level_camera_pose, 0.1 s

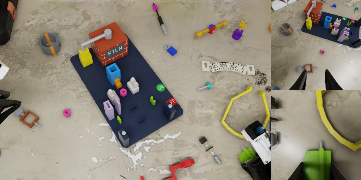R 315 695 156, -21 90 38, 86 -1 50, 47. L -256 525 244, 47 68 57, 78 -1 -63, 33. Camera 709, 2 89 46, 100 -2 0
R579674289479590538586499550047 L436631311547568557578499437033

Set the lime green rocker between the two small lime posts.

R578667288477591536585501553002 L436631311547568557578499437034
